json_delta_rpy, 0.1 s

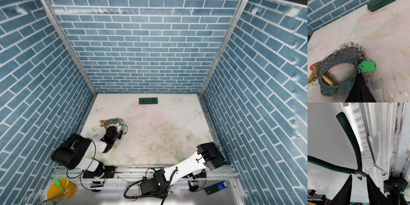R -92 -108 55, -11 -9 -99, 95 -30 -8, 32. L 312 231 31, 83 -3 -56, -23 -93 -28, 2. Camera -131 -50 894, 65 -1 -76, -1 -100 1

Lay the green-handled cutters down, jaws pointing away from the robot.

{"left": {"position": {"x": 1.0, "y": -0.1, "z": 1.5}, "rotation": {"roll": 0.1, "pitch": -0.5, "yaw": -0.2}, "grip": 0.00}}
